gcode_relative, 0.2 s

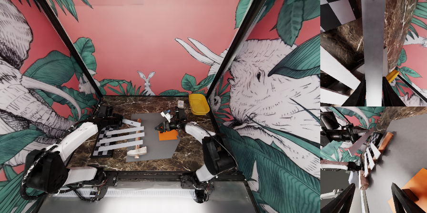R 292 -50 149, -4 93 -35, 51 -29 -81, 70. L 349 213 134, 52 -32 -79, 80 -12 58, 30. Camera -43 -67 796, 64 1 -77, 3 -100 1

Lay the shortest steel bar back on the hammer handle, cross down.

T1 G91 G1 X5.7 Y20.6 Z6.7 A3.9 B5.9 C-4.1 S70.3
T2 G91 G1 X1.8 Y-9.2 Z2.3 A-2.3 B-5.6 C-2.5 S0.0
